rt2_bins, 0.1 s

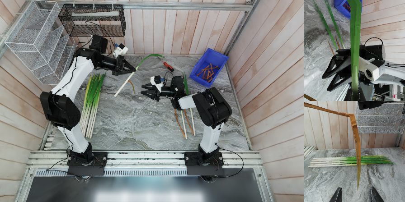R 327 13 177, 9 100 0, 100 -9 -1, 31. L 372 62 285, 4 -90 -44, -23 -44 87, 8. Camera -140 -26 895, 48 -1 -88, 0 -100 1

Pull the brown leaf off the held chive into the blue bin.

0 129 142 128 128 128 129 171 128 128 128 128 128 128 241
